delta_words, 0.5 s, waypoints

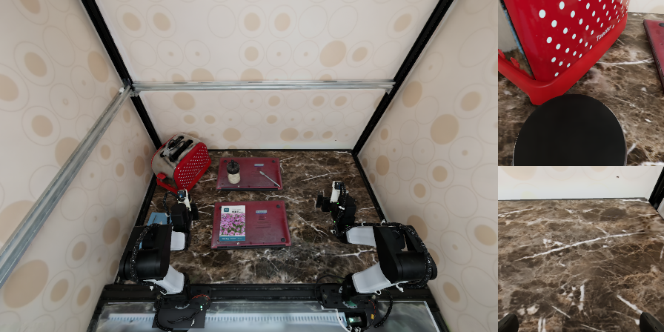R 373 817 498, 9 39 92, 100 -3 -8, 94. L -277 848 468, -13 44 89, 99 0 14, 39. Camera 907, 0 77 63, 100 0 0

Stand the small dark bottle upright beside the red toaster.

R right 0 L left 2 down 6 away 4 tipaway 4 tipleft 1 close 13
